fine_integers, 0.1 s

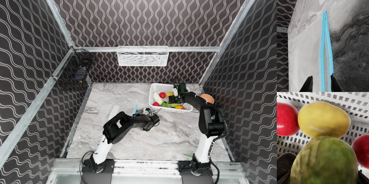R 484 -247 75, 49 7 -87, 12 -99 -1, 85. L 345 85 39, 70 50 -52, -17 -58 -80, 27. Camera -97 38 884, 64 2 -77, 2 -100 -1
48402,-24690,7474,-29966,-1752,-7845,8492,34515,8458,3924,-21258,6225,-7724,2677

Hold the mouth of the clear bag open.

48290,-24684,7366,-30049,-1720,-7693,7797,35096,9272,3523,-21296,6082,-7791,2604
